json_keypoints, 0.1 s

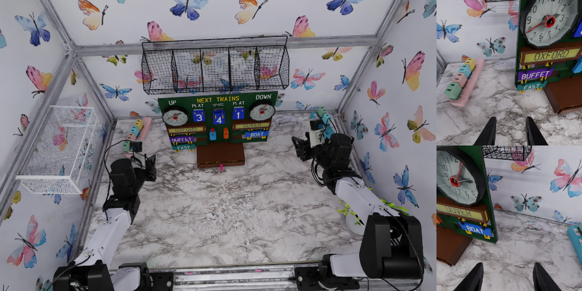R 438 -269 213, 89 30 -34, 31 -95 -2, 55. L 382 286 204, 91 -14 -38, -15 -99 2, 30. Camera -89 36 945, 57 0 -82, -3 -100 -2
{"right": {"points": [331.4, -304.9, 253.9, 426.8, -233.6, 213.7, 450.1, -304.5, 212.5]}, "left": {"points": [272.2, 303.1, 249.4, 378.1, 260.9, 204.4, 385.7, 310.6, 203.6]}}

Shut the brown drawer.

{"right": {"points": [331.6, -304.6, 254.2, 427.0, -233.4, 213.8, 450.2, -304.7, 212.6]}, "left": {"points": [267.2, 308.9, 251.8, 374.7, 267.5, 209.8, 382.1, 317.0, 209.8]}}
